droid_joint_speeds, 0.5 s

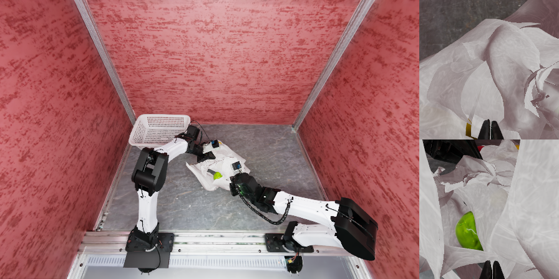R joints 54 73 33 1 21 19, 258 -64 122, 72 35 -59, 42 -91 -3, 0. L joints -21 118 85 -31 44 56, 394 28 104, 5 -76 -65, -100 -5 -1, 0. Camera -125 56 883, 64 -1 -77, 0 -100 1

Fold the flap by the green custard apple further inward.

[-0.08, 0.09, -0.01, 0.13, -0.07, -0.05, 1.00, 0.00, 0.00, 0.00, 0.00, 0.00, 0.00, 1.00]
